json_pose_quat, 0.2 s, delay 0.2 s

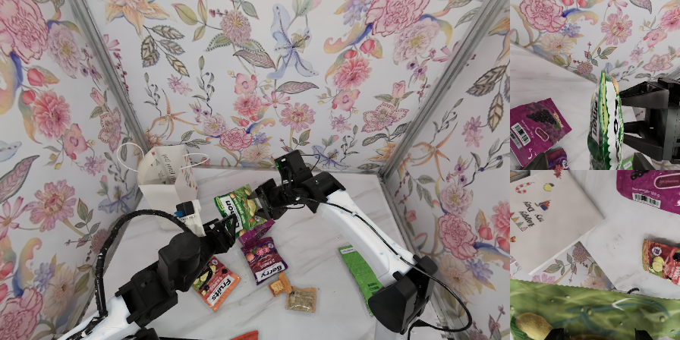R 351 49 268, 16 73 -67, -60 -47 -65, 44. L 277 119 297, 91 -35 -23, -13 -76 64, 64. Camera -44 23 834, 69 3 -72, 5 -100 0
{"right": {"position": [0.351, 0.049, 0.268], "rotation": [0.404, -0.854, 0.322, 0.058], "gripper": 0.044}, "left": {"position": [0.277, 0.119, 0.297], "rotation": [0.320, 0.774, 0.135, 0.530], "gripper": 0.064}}

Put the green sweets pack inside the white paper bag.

{"right": {"position": [0.351, 0.048, 0.264], "rotation": [0.399, -0.855, 0.324, 0.060], "gripper": 0.041}, "left": {"position": [0.292, 0.104, 0.301], "rotation": [0.341, 0.784, 0.122, 0.504]}}
